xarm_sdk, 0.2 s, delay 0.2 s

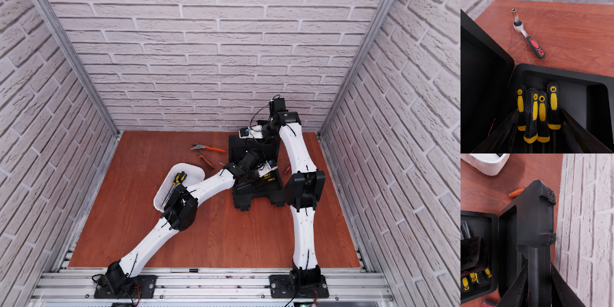R 543 -162 192, 37 50 -78, 87 11 48, 24. L 440 -223 26, 34 -62 -71, -92 -36 -12, 59. Camera -104 -48 901, 62 -1 -79, 0 -100 2
right.set_servo_cartesian([543.1, -161.9, 192.3, 148.6, -23.4, 110.6])
right.set_gripper_position(237)
left.set_servo_cartesian([440.0, -222.6, 26.5, -170.1, -44.3, -75.5])
left.set_gripper_position(589)

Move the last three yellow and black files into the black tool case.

right.set_gripper_position(201)
left.set_servo_cartesian([414.6, -183.3, 91.4, -170.0, -42.3, -73.8])
left.set_gripper_position(599)
